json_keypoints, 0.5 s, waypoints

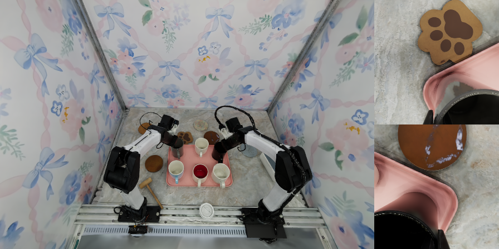R 360 -157 92, 29 15 -95, 46 -89 0, 6. L 375 167 110, 39 -19 -90, -43 -90 1, 8. Camera -133 79 902, 63 0 -78, 1 -100 1
{"right": {"points": [324.9, -175.4, 205.8, 353.7, -145.8, 92.4, 365.7, -169.1, 92.4]}, "left": {"points": [328.0, 190.1, 218.1, 368.6, 154.6, 110.1, 380.6, 179.6, 109.9]}}

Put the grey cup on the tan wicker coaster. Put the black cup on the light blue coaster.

{"right": {"points": [321.2, -187.8, 237.7, 347.8, -164.4, 122.6, 356.3, -182.5, 122.6]}, "left": {"points": [330.9, 203.2, 249.8, 368.8, 175.1, 139.0, 376.8, 193.4, 138.9]}}
